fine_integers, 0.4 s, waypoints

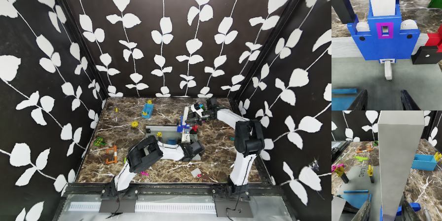R 386 -76 179, -3 97 -26, 100 1 -6, 39. L 301 -64 60, 83 -1 -55, -2 -100 -2, 43. Camera -124 59 883, 63 0 -77, 1 -100 1
38625,-7600,17903,-14084,-13642,-10189,3892,30088,-6351,5965,-27592,475,-14843,4290

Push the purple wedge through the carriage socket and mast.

38695,-9675,19388,-13835,-13759,-10392,3988,30086,-6340,5963,-27585,485,-14831,4391
